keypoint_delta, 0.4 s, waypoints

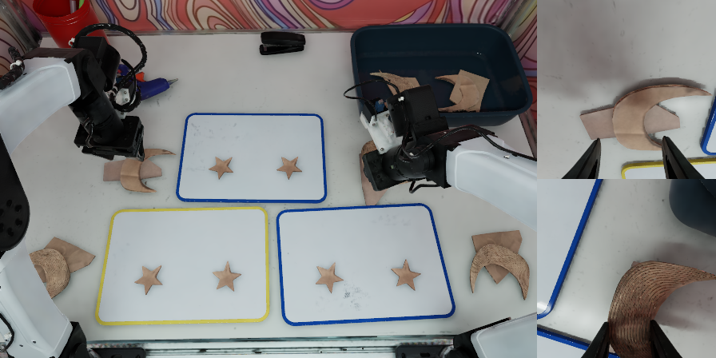R 198 664 353, -14 91 38, 93 -1 37, 36. L -283 667 386, 0 100 0, 100 0 -8, 54. Camera 718, -1 89 45, 100 1 0

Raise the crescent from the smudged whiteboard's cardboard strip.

R500500500508500504491500497 L497538498504500498495500497
